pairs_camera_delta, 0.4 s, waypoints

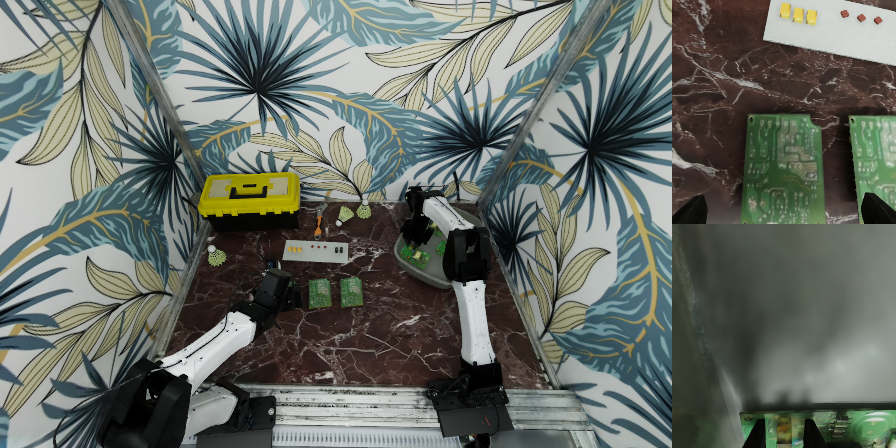R 287 79 1056, 1 64 77, 82 43 -37, 23. L -163 212 854, 3 1 100, 99 -14 -3, 90. Camera 887, 1 -63 -78

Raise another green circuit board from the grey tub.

R: position x=+0 y=-1 z=+1 rotation rx=-0.2 ry=-0.2 rz=+0.2 grip=-2 | L: rotation rx=-0.4 ry=-0.1 rz=-0.1 grip=+1
